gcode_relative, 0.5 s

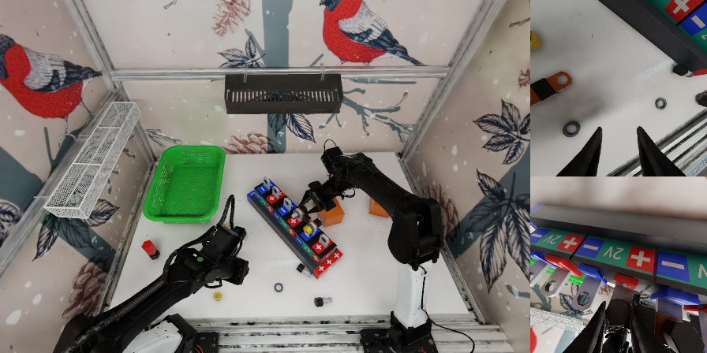R 366 -65 140, -12 64 -76, -80 -52 -31, 26. L 192 145 83, 30 -33 -89, -39 -90 20, 42. Camera -111 72 887, 64 -1 -77, -2 -100 0

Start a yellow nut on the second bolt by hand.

T1 G91 G1 X0.0 Y0.0 Z0.0 A0.0 B0.0 C0.0 S0.2
T2 G91 G1 X-29.6 Y33.8 Z-12.4 A9.2 B10.5 C12.6 S41.7
